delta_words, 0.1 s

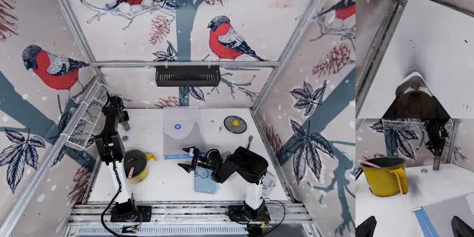R 26 783 361, -96 2 28, 28 1 96, 90. L -392 789 644, -18 88 44, 92 0 38, 39. Camera 897, 0 77 64, 100 0 0

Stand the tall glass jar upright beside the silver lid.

R right 0 tipaway 0 open 1 L left 1 up 1 away 1 tipaway 0 open 39
